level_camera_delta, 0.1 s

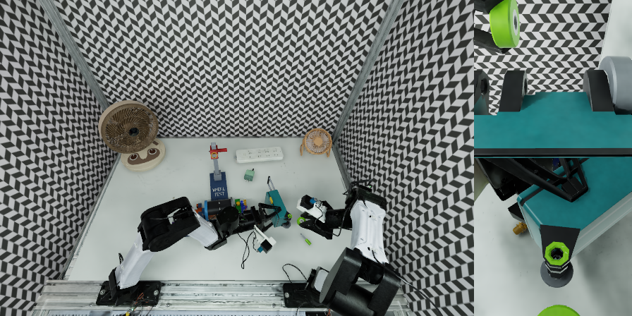R 220 709 307, -65 71 26, 37 0 93, 29. L 135 749 350, 96 0 27, 0 100 0, 81. Camera 871, -1 77 64, 100 1 0

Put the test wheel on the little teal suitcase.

R492499504500501501487 L500500500500500500487
